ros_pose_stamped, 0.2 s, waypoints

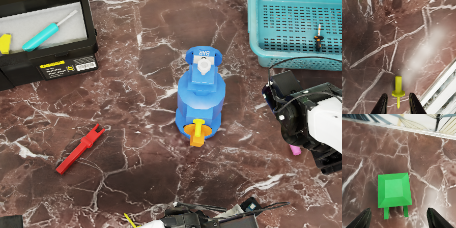R 286 -329 84, 13 -68 -72, -98 -19 1, 74. L 102 -63 52, 15 -21 -97, -82 -57 0, 30. Camera 7 -2 857, 41 1 -91, 0 -100 -1
right_pose: {position: {x: 0.2858, y: -0.3295, z: 0.0844}, orientation: {x: 0.717, y: -0.588, z: 0.286, w: 0.242}}
right_gripper: {position: 0.0736}
left_pose: {position: {x: 0.1019, y: -0.0634, z: 0.0522}, orientation: {x: 0.879, y: -0.459, z: 0.117, w: 0.059}}
left_gripper: {position: 0.0304}

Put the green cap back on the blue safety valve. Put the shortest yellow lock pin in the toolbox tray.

right_pose: {position: {x: 0.2937, y: -0.3375, z: 0.0696}, orientation: {x: 0.736, y: -0.561, z: 0.298, w: 0.231}}
right_gripper: {position: 0.0763}
left_pose: {position: {x: 0.1040, y: -0.0662, z: 0.0374}, orientation: {x: 0.878, y: -0.459, z: 0.117, w: 0.060}}
left_gripper: {position: 0.0280}
